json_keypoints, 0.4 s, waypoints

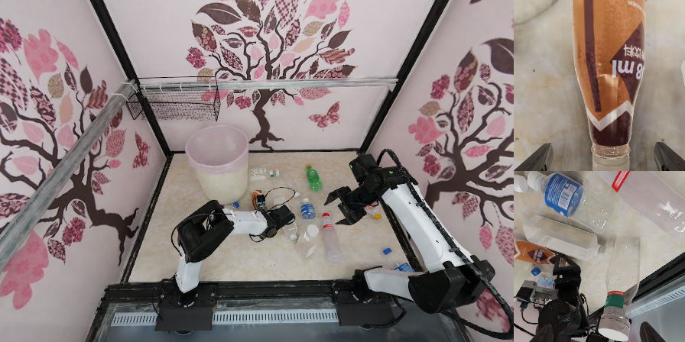R 201 -208 235, 11 40 -91, -86 -42 -29, 65. L 284 35 32, 60 12 -79, 17 -98 -2, 78. Camera -153 53 868, 66 0 -75, -2 -100 -1
{"right": {"points": [188.3, -255.9, 344.3, 238.0, -189.9, 247.4, 164.2, -225.4, 223.0]}, "left": {"points": [211.4, 20.5, 126.6, 292.6, -13.4, 31.3, 275.5, 83.5, 33.1]}}

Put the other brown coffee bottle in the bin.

{"right": {"points": [188.3, -256.0, 344.3, 238.4, -189.9, 247.4, 163.9, -225.8, 222.8]}, "left": {"points": [215.1, 17.5, 120.9, 293.5, -13.4, 25.2, 279.2, 71.6, 24.8]}}
